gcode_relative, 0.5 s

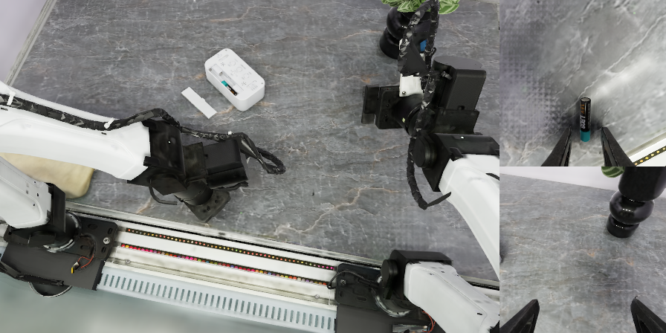R 328 -249 144, 79 20 -58, 24 -97 0, 91. L 111 46 20, 15 -13 -98, -60 -80 2, 28. Camera -104 -73 710, 39 8 -92, 18 -98 -1

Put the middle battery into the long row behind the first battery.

T1 G91 G1 X0.0 Y0.0 Z0.0 A0.0 B0.0 C0.0 S90.5
T2 G91 G1 X0.2 Y-0.1 Z-7.5 A1.5 B0.5 C0.0 S27.9
